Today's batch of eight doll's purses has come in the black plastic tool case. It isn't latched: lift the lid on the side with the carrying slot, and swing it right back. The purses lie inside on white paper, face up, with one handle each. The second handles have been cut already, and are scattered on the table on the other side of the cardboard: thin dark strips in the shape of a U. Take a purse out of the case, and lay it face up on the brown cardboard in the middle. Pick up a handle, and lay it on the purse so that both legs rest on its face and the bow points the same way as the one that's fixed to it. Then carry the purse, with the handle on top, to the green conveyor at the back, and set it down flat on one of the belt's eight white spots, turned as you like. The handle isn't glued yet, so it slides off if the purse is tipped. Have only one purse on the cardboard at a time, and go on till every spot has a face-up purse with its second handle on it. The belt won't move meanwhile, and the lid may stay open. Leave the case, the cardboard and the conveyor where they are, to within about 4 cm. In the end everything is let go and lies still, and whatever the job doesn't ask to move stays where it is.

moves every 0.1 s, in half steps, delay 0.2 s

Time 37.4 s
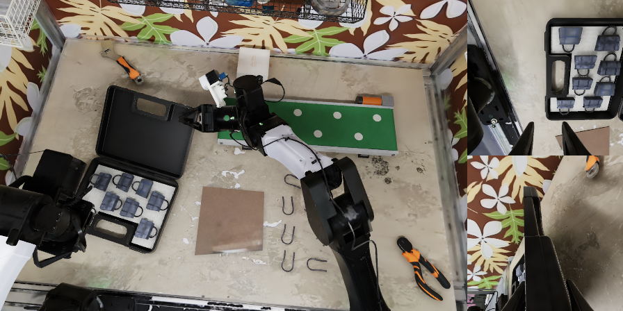C569 R474699352404527511529585544040 L430683279491600504530499595030

hold
hold
hold
hold
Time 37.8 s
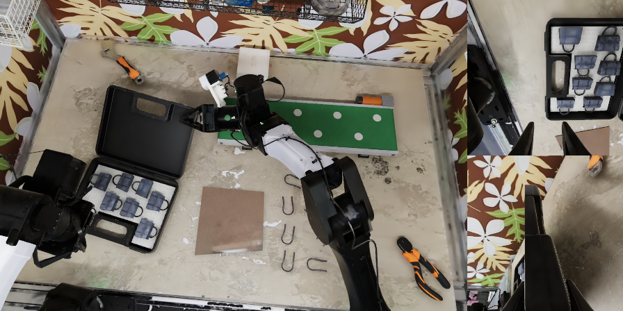C569 R475699351404526509528585544040 L430683279491600504530499595030

R500500498500500500512
R500500500500500500512
R500502502500502498506
hold
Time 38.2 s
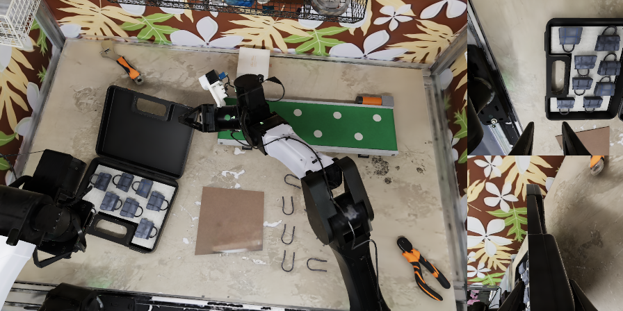C569 R474698351404526508527586544048 L430683279491600504530499595030

hold
R503502503
R521498501
R539492499
R565486495
R584470492
R592454482513498495500
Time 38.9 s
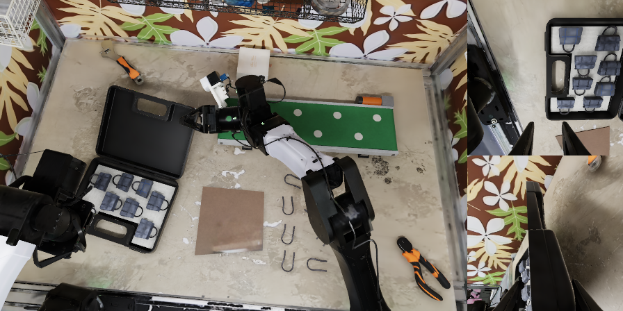C569 R477700350404527507528587541051 L430683279491600504530499595030

R589448470522494490500
R581462452526488481500
R574484439524484474500
R574502433523484468494
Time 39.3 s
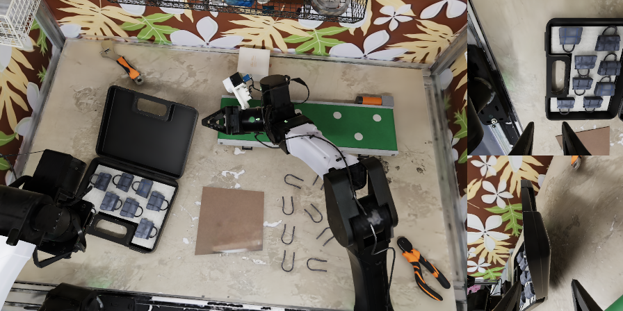C569 R491698349405531509532585542051 L430683279491600504530499595030

R577514428520484462494
R584520428519488458500
R586520430520488456500
R588522431518490455500
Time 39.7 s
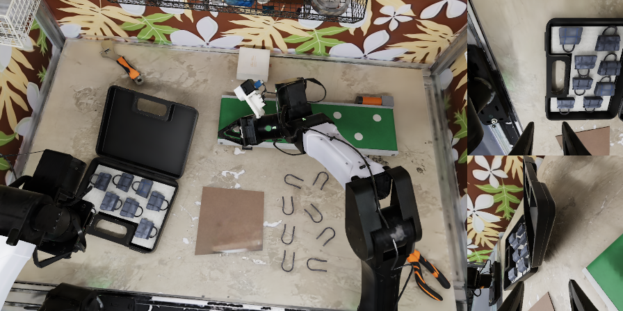C569 R501697340410542505539576552046 L430683279491600504530499595030

R588522431517490453500
R590524431515492451500
R590524431513494450500
R590526431512494448500 L511514503500500500524
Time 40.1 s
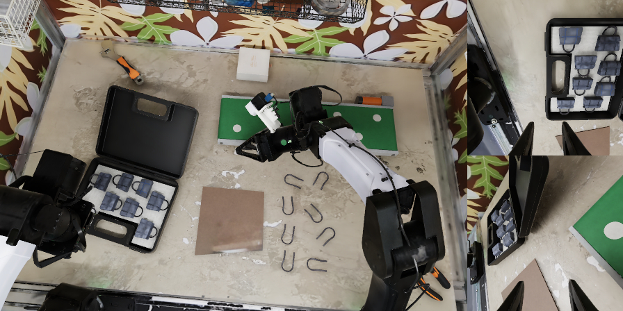C569 R512699331419559504549563560046 L430683279491600504530499595030

R593530432510496448500 L522526507500500500524
R593534434508498449500 L537544516500500500513
R595540434506500449500 L548552528
R594540436506500447500 L556558534506496499500
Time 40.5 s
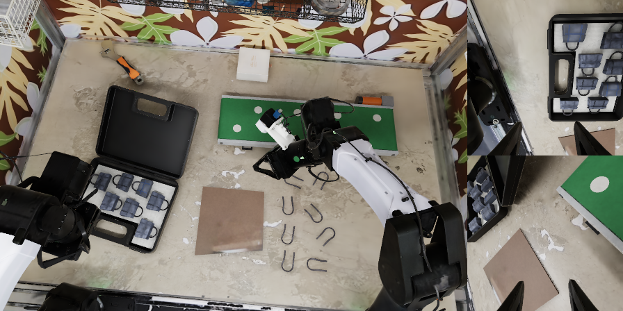C569 R523702322433574506559548564046 L431686278490599501531502595053

R594540438504500448500 L559560539508494498500
R595538440504502448500 L561560541510492498500
R594538438502504448500 L562560543509492496500
R573528454501504461500 L546538536511492495500
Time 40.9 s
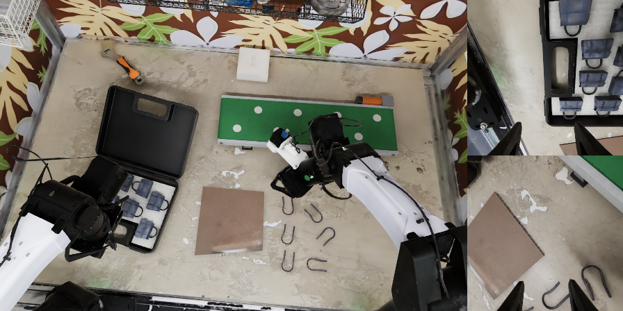C569 R535707313451587508568533565046 L439696280488599498533506594054

R568524459501504463500 L539536534511492493500
R563522462502504465500 L536534528509494494500
R561524456500504465500 L534538523505496497500
R551516465499502471500 L529530520505496497500
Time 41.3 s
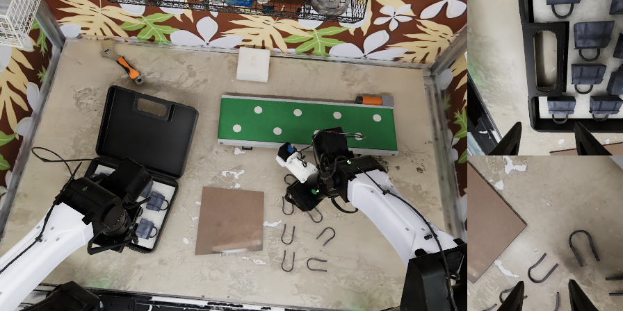C569 R543711307467594509574520564046 L445704283488599499532505595054

R544514471500502475500 L525524519507496496500
R540512472499504478500 L518522516507496496500
R538512468499502480500 L515522513505498497500
R537510473500504482500 L515520511
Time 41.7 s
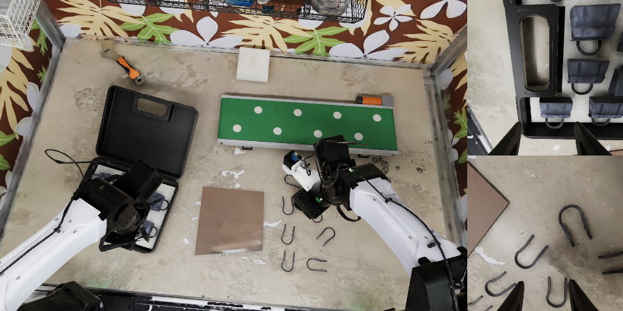C569 R549714303477597510577512563046 L448709285488599499531504595054

R535508473500504482500 L515518511
R531508474500502482500 L515518511
R531508474500504484500 L513518509
R527506475498504484500 L513514509
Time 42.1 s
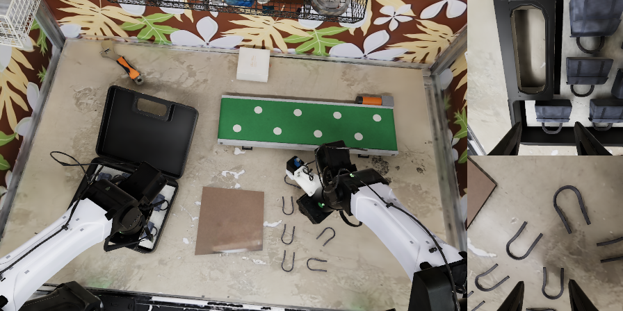C569 R552715301483598510578507562046 L449712285488599500530504595054

R522504480499502488500 L510510508
R519502483500502490500 L510506508
R515502484500500492500 L508504506
R514502482500500492500 L507502504
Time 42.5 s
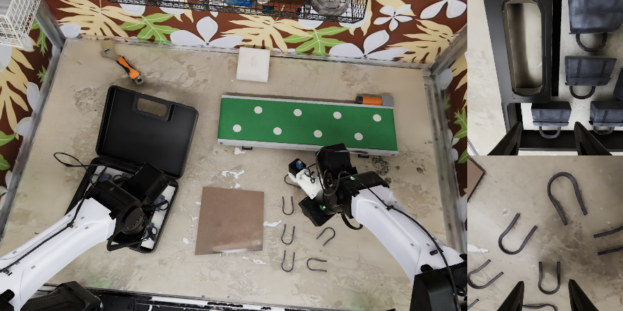C569 R554716300487599510579504561046 L450714286488599500530503595054

R514500482500500492500 L505502505
R511500487499500494500 L505502503
R506500492 L505502503
R504502493
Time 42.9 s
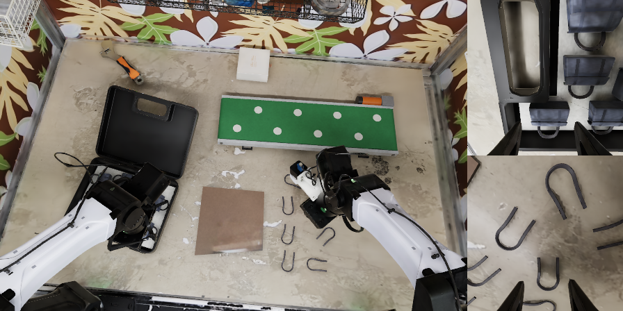C569 R556716299489599510579502561046 L450714286489599501530503595054

R502502493
R501502494
R499502496
hold
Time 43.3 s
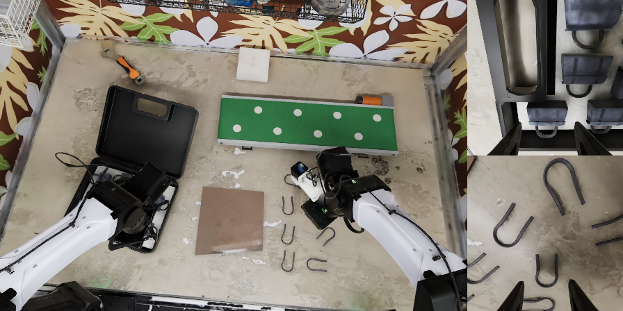C569 R556716298491599510579501561046 L451714287489599501530502595054

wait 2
L502506500498502500500
L504512499
L504518499
L504520499500504498500
R500510502 L504520501
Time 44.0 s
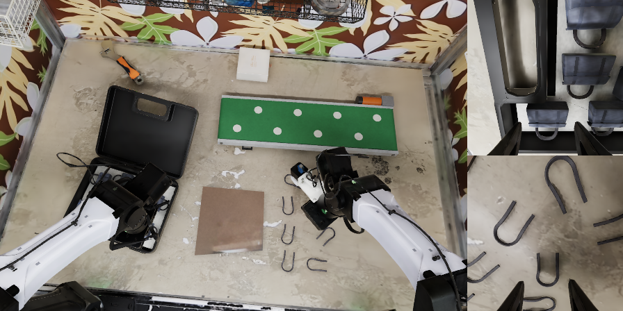C569 R556716298491599509579502561046 L451715287489599501530503595054

R500520502 L505518503
R501526504 L505514505
R499524506 L505510505
R500526508 L505508503
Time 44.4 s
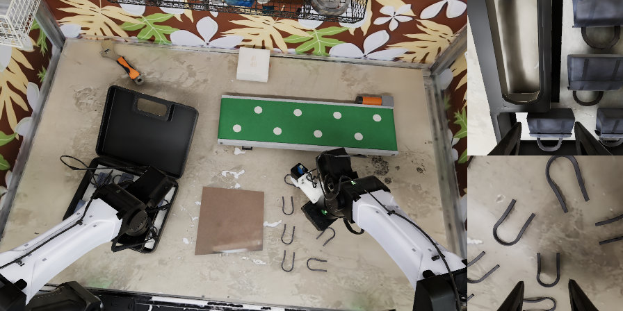C569 R556717297491599509579502561046 L451718286489599500530503595054

R500526508 L503510503
R502528508 L502512501
R502530508500502500500 L502512501
R502524508 L502508501
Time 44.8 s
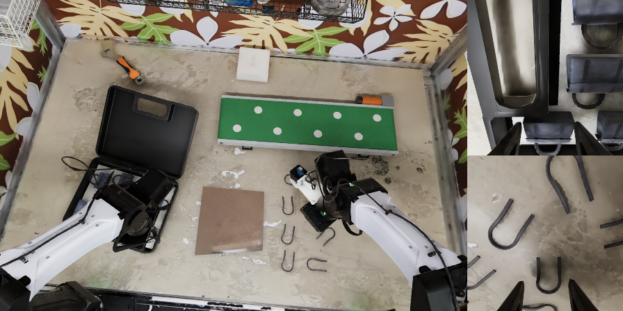C569 R556719298491599509579502561046 L451720286489599501530503595054

R501518506 L502504501
R502512508
R502510508
R503510505
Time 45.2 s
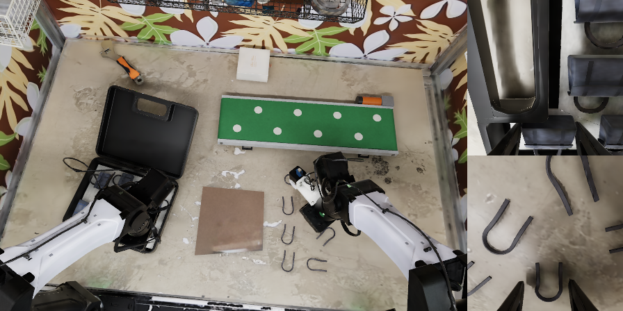C569 R556721298491599510579501561046 L451721286489599501530502595054

R503510503
R501508504
R501506504
hold
